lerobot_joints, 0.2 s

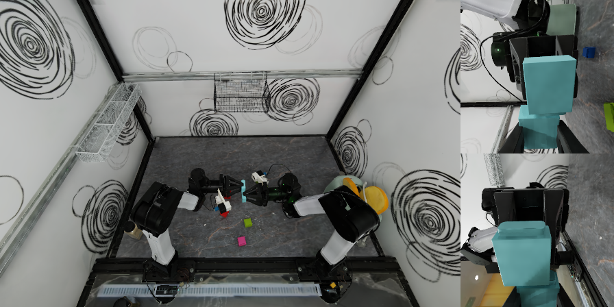R joints 28 99 32 65 -65 90, 243 -5 167, -6 100 -2, -3 -3 -100, 31. L joints -23 104 37 68 68 89, 284 15 175, -1 -100 0, 0 0 -100, 31. Camera -125 55 885, 64 0 -77, -1 -100 -1
{"right_j1.pos": 27.7, "right_j2.pos": 99.1, "right_j3.pos": 31.7, "right_j4.pos": 65.2, "right_j5.pos": -65.4, "right_j6.pos": 90.2, "right_grip.pos": 33, "left_j1.pos": -22.6, "left_j2.pos": 103.5, "left_j3.pos": 36.6, "left_j4.pos": 67.6, "left_j5.pos": 67.6, "left_j6.pos": 88.9, "left_grip.pos": 33}

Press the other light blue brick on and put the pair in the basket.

{"right_j1.pos": 26.0, "right_j2.pos": 100.7, "right_j3.pos": 34.5, "right_j4.pos": 65.7, "right_j5.pos": -65.7, "right_j6.pos": 90.9, "right_grip.pos": 0, "left_j1.pos": -22.5, "left_j2.pos": 103.5, "left_j3.pos": 36.5, "left_j4.pos": 67.7, "left_j5.pos": 67.5, "left_j6.pos": 88.9, "left_grip.pos": 0}
